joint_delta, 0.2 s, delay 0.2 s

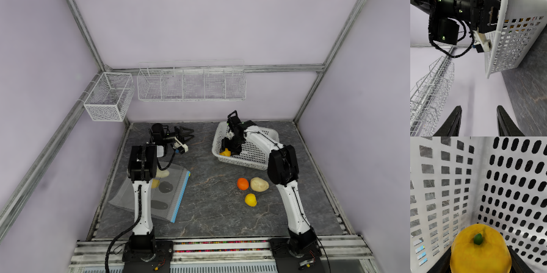R joints 23 139 123 -62 -17 30, 460 -54 58, 8 35 -93, -8 -93 -36, 61. L joints -1 140 88 54 77 88, 532 135 139, 22 -97 0, -1 0 -100, 43. Camera -116 78 886, 64 -2 -77, -2 -100 0

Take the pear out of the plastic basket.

R499498595402506498496 L500500500500500500501
